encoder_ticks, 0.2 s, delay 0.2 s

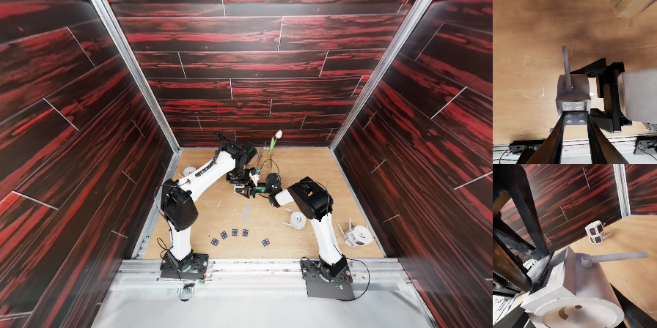R joints 33 132 61 71 -56 28, 337 91 107, 0 100 -1, 89 -1 -46, 72. L joints -36 112 107 -79 -3 -34, 325 85 170, 12 0 -99, -3 -100 0, 32. Camera -58 26 795, 63 4 -78, 5 -100 -1
2429,3545,2742,2857,1411,2369,72,1640,3322,3271,1144,2010,1661,32

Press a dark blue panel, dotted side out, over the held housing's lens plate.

2429,3546,2744,2857,1406,2369,31,1645,3315,3252,1172,1997,1651,22
